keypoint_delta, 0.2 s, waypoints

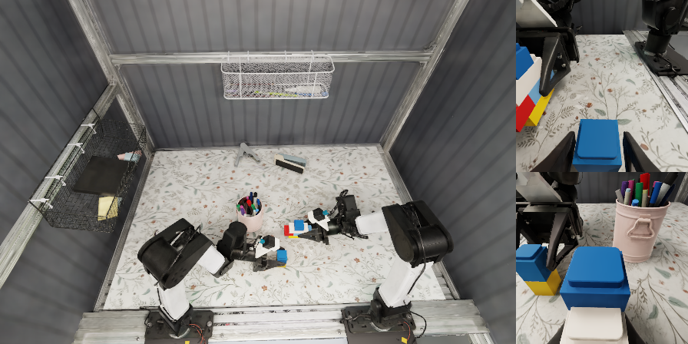R 144 826 402, -96 27 -2, -1 2 100, 31. L 67 827 311, 96 29 -2, -2 0 -100, 44. Camera 889, -1 77 63, 100 1 0

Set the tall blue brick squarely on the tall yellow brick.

R500500500500500514500500486 L499503499498501464499505536
